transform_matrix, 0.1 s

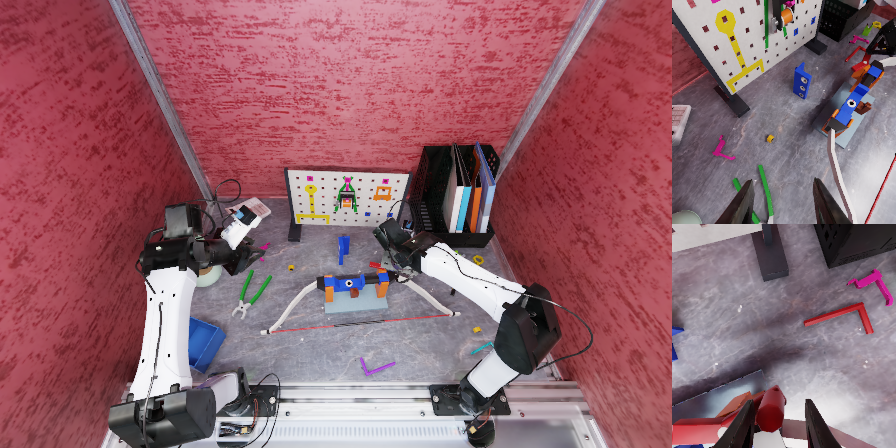R 343 -142 144, 47 -14 -87, -28 -96 1, 35. L 290 255 295, 55 -54 -64, -71 -70 -1, 44. Camera -111 64 879, 63 -2 -77, -1 -100 2
right matrix: 0.841 -0.275 0.466 0.343 -0.237 -0.961 -0.141 -0.142 0.487 0.008 -0.873 0.144; gripper: 0.035
left matrix: 0.444 -0.711 0.546 0.290 -0.460 -0.703 -0.542 0.255 0.769 -0.010 -0.639 0.295; gripper: 0.044

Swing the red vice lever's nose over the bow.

right matrix: 0.839 -0.257 0.480 0.348 -0.224 -0.967 -0.124 -0.138 0.496 -0.003 -0.868 0.143
left matrix: 0.445 -0.711 0.545 0.290 -0.460 -0.703 -0.542 0.255 0.769 -0.009 -0.640 0.295
